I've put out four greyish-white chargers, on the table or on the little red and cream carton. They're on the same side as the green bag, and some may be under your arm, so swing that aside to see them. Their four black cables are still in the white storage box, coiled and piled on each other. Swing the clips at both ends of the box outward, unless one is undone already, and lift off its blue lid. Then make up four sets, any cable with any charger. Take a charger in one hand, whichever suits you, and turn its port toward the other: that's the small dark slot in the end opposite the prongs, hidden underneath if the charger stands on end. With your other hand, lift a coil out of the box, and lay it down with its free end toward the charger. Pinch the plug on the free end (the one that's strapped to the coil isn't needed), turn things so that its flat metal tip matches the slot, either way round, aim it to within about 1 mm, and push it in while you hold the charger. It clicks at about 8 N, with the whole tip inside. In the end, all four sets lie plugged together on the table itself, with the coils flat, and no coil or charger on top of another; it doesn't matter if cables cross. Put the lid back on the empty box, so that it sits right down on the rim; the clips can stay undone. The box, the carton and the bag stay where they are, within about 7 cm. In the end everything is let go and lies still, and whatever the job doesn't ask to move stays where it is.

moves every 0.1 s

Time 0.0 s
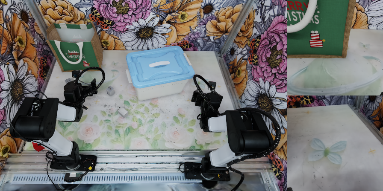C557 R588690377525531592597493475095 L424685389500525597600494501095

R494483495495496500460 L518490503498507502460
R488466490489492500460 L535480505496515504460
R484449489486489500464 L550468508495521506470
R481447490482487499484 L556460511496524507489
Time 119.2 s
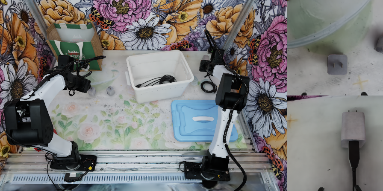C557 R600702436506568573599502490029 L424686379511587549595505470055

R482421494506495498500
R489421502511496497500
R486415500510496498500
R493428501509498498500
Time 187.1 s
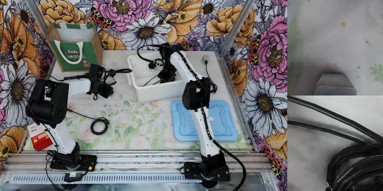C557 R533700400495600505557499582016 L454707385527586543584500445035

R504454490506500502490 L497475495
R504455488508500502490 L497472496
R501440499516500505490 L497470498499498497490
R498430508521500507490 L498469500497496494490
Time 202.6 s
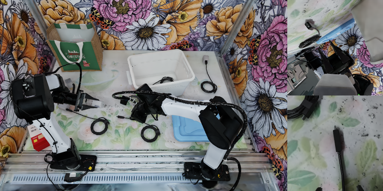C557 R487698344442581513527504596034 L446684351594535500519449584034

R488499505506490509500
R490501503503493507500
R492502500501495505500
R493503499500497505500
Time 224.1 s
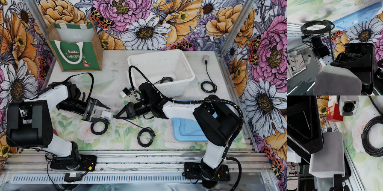C557 R471681332408532478523591535008 L461676332592538490524465590055

R500498498 L463497511509487517500
R500498498 L459499512508485520500
R500498498 L461503516508492522500
R500498498 L463506521508498523500
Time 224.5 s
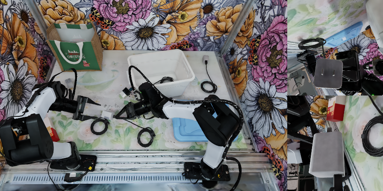C557 R471680332408532477523591535008 L451674336585553508519457588055

R500490502508500498493 L464510526509504525500
R500481506515502495493 L464513529510507526500
R500472510522503493493 L464515530510508526500
R500463514527505493493 L463515532512509527500
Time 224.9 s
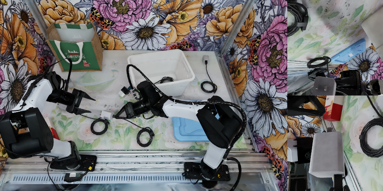C557 R470677332409538481526585545008 L442675343573568508533454583055

R502463516529505492493 L462515535513509527500
R504469517529506489493 L461515536514509527500
R505475519528507488493 L460515538515509527500
R506476520528508487493 L459514538515509528500
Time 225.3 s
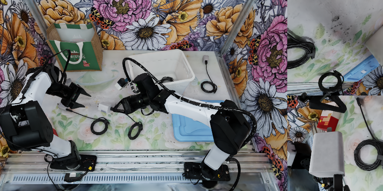C557 R469668336412547494532569565008 L434678351557581511550454573055

R505476524528508488493 L459513540515509528500
R503474528528508488493 L458512542515509529500
R501473534529507489493 L458512544515508530500
R499475538529507489493 L457511545514507530500
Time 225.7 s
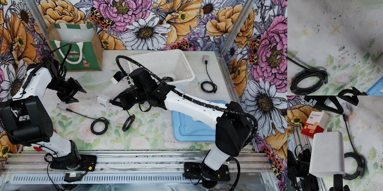C557 R468660342416553511540546579008 L425681359539591516566460563055

R497481542529507489493 L456510546514506531500
R495490545528508487493 L454509549514505532500
R494497546527508486493 L454508549514505532500
R494496546528508487493 L453506551514505532500
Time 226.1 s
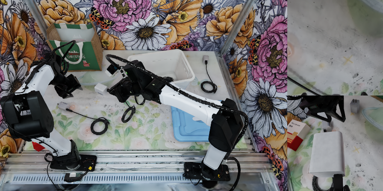C557 R465656353422556528545521587008 L416685368518596522579473555055

R494498544523508490493 L452504552515504532500
R494500543518508493493 L452503553516504532500
R492505542513509496493 L452501553516504533500
R491509542509509498493 L452500553516504533500
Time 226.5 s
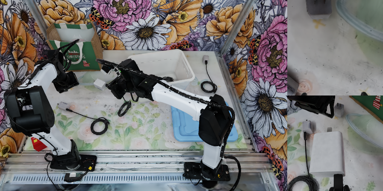C557 R461661362428558538549505587008 L406688378496595531587488547055

R487512540507509500493 L462499542513502525500
R483513540506510502493 L471497531510500518500
R478512540506511503493 L480496521507499512500
R474511538506512503493 L484498516505498509500
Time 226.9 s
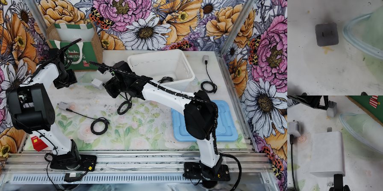C557 R455670370430558542552502585008 L401688384486592537590497544055

R480505530505511503492 L486499514504498507500
R479506528505512504492 L487499513504498507500
R476508526504512504493 L489499512504498505500
R479504524504511504492 L492497509503498504500
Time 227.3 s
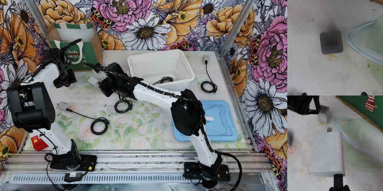C557 R447675376432556547557501582008 L399688386481590538590500544055

R479512525503511503493 L495497506503499502500
R480517526503512502493 L497498503
R484511525503511503493 L499498502
R484518523503511503493
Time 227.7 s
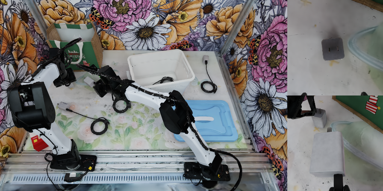C557 R440683380434556551561500579008 L398688388479589540589501545055

R484521522503511502492
R485513522504510503493
R484518522503511503492
R485522522503511503492
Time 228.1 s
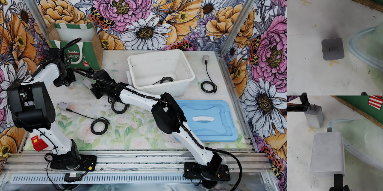C557 R434691384436555554565500576008 L398688388479589540589501545055

R488515521503511503493
R492522518502511502493
R495522516502510501492
R496519516502510502493
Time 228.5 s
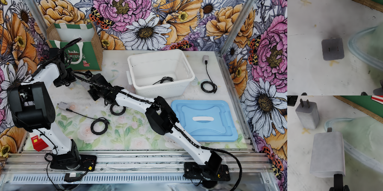C557 R430699386438554557568500574008 L398688388479589540589501545055

R498518514502510501492
R500515513502509501492
R501511512503509502493
R502508511502508502493
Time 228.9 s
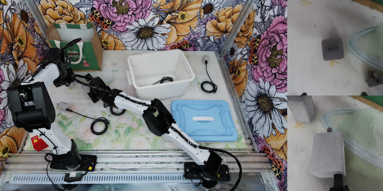C557 R428705387440554559570500572008 L398688388479589540589501545055

R502505512503508502493
R501505512503507502493
R501505511503507502492
R501505510503506502493
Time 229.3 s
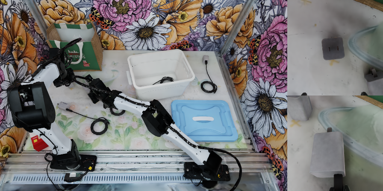C557 R428708388440554560570499571008 L398688387479589540589501545055

R502506510502506502493
R503506509502506502493
R503506508502506501492
R504505508501506501492
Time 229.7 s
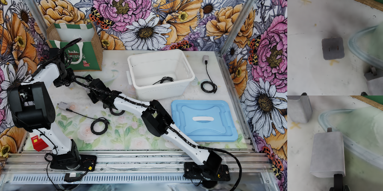C557 R427708389440553560571500571008 L398688387479589540589501545055

R504506508501506500492
R504506508501506500493
R504506507501506500492
R505505506501505500493
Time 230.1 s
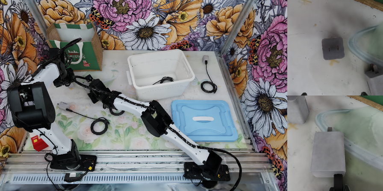C557 R427708389441552562572500569008 L398688387479589540589501545055

R504503504500504500492
R504503503
R503503502
R502503502
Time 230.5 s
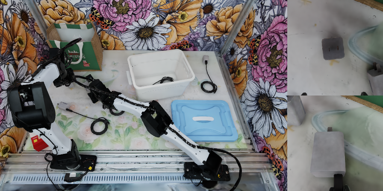C557 R428708390442551564574500567008 L398688387479589540589501545055

R502503501
R502503501
R501503500
R501503499
R501502499
R501503499
R501503499
R501503499
R500503499
R500502499
R500502499
R501502499
R501502499
R500502499
R500502499500499499521
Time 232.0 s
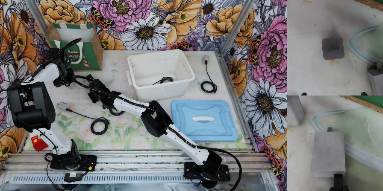C557 R428708390443551564574500567010 L398688387479589540589501545055

R500501499500499499521
R500501499500499499516
R500499499
R507479493
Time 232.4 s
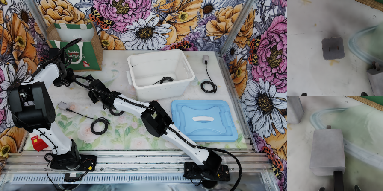C557 R429710390443552564574499567028 L398688387479589540589501545055

R515460487
R521434485
R523412487502498503500
R513418494504498506500
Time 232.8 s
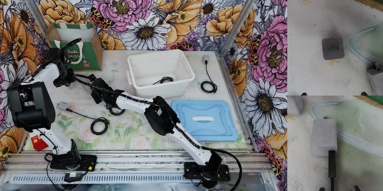C557 R435700385445556562574499567028 L398688387479589540589501545055

R514416494504497506500
R521423494503497504500
R530427492501497501500
R534420491501497501500
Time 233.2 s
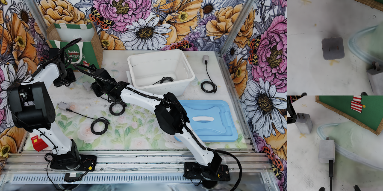C557 R440681384443554562573499568028 L398688387479589540589501545055

R525433493502497502500
R531439493500498501500
R538449492498499498500
R547460494494502495500
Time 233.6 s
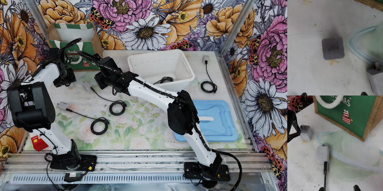C557 R449666383443555561573500568028 L398688387479589540589501545055

R552462496493504495500
R552464496493505495500
R537470495495503497500
R535469494495503498500
